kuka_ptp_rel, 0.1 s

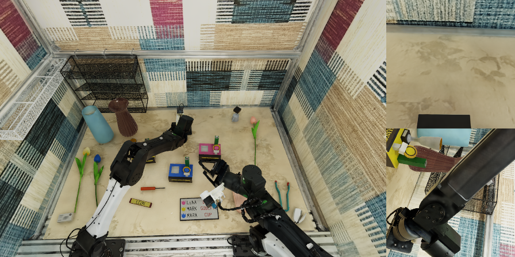R joints 26 40 17 15 -31 -103, 224 -105 225, 55 82 -13, -5 19 98, 91. L joints -36 146 112 0 -33 -21, 581 -8 60, 87 3 -49, 4 -100 1, 51. Camera -116 -60 887, 62 -1 -78, -3 -100 -1

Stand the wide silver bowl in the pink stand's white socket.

R: GRIP(92.2)
L: PTP_REL {A1 0.00, A2 0.04, A3 0.13, A4 -0.01, A5 -0.02, A6 -0.01}
